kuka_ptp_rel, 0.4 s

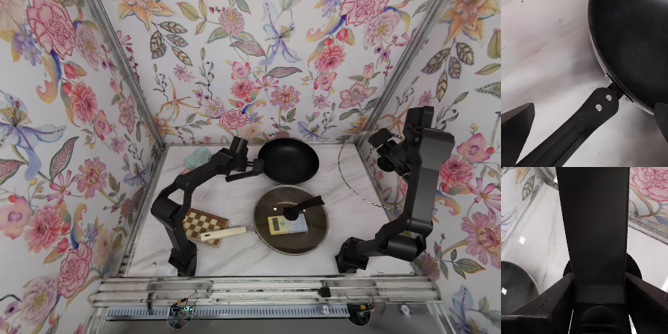R joints -19 74 106 -88 7 40, 235 -407 350, 49 -29 -82, -80 -53 -29, 28. L joints -31 97 72 -24 1 -18, 390 68 146, 56 -35 -75, -30 -93 21, 86. Camera -225 61 880, 64 -1 -77, -1 -100 -1

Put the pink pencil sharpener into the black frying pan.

R: GRIP(0.4)
L: PTP_REL {A1 21.23, A2 9.73, A3 9.43, A4 -15.95, A5 -10.70, A6 -17.52}
